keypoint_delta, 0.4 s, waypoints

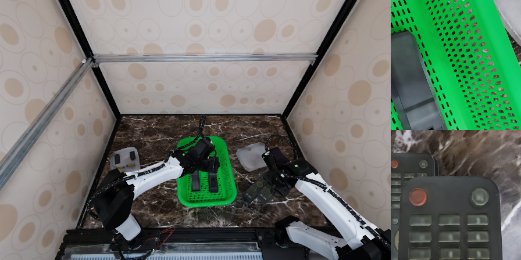R 354 731 320, 24 93 27, 65 5 -76, 47. L 80 727 409, 49 77 40, 87 -38 -33, 66. Camera 881, 1 76 65, 100 -1 0

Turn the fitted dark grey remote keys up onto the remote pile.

R490536501572481486513474554 L533525507440548509430514471
